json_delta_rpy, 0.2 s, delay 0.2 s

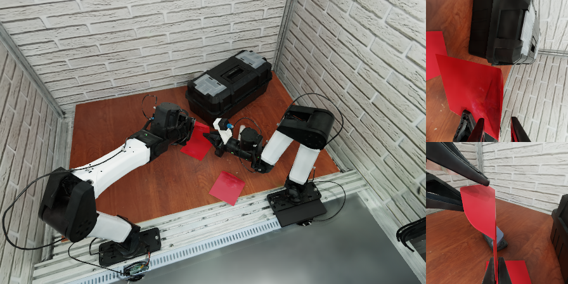R 280 -45 159, 73 69 -3, 69 -73 0, 2. L 295 5 226, 61 -60 -51, 37 -36 86, 26. Camera -274 96 877, 57 -17 -80, -29 -96 0

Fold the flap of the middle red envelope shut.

{"right": {"position": {"x": -4.9, "y": 5.3, "z": 0.0}, "rotation": {"roll": -0.1, "pitch": 0.0, "yaw": 2.7}, "grip": 0.00}, "left": {"position": {"x": -5.9, "y": 6.2, "z": -12.4}, "rotation": {"roll": 2.6, "pitch": 2.4, "yaw": -0.2}, "grip": 0.29}}
